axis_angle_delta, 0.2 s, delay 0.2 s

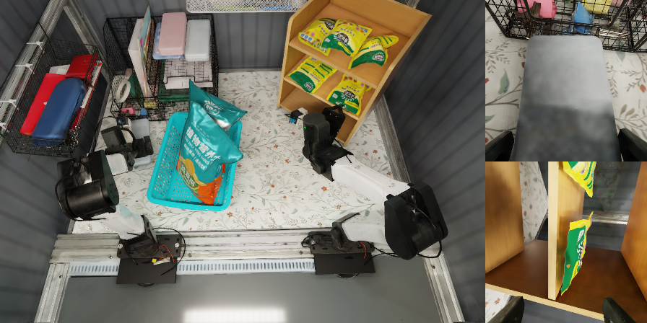R 347 -291 203, 81 -52 -25, 22 -13 97, 66. L 372 398 37, 73 10 -68, 16 -99 2, 89. Camera -186 -5 936, 46 1 -89, -2 -100 -2

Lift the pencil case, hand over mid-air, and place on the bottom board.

right position: 0.0 0.0 -0.1; rotation: -0.43 0.90 0.02 0.2; gripper: 6.6
left position: -1.4 -0.4 -2.2; rotation: -0.09 1.00 0.01 2.9; gripper: 9.0
